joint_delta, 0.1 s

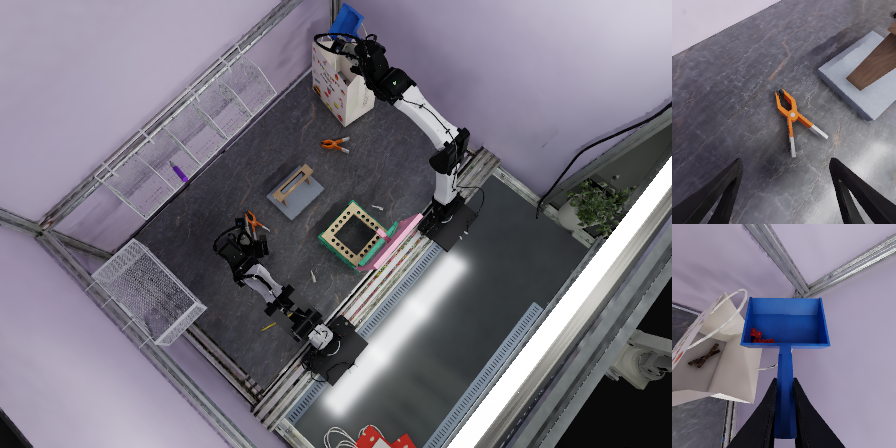R joints -1 106 120 -40 34 -43, 505 -409 394, 73 -58 -37, -8 -61 79, 15. L joints 0 104 62 -12 26 31, 434 226 72, 51 -44 -73, -65 -76 1, 84. Camera -11 290 1498, 18 -20 -96, -74 -67 0

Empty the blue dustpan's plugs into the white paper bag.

R523506452526560313485 L500500500500500500499
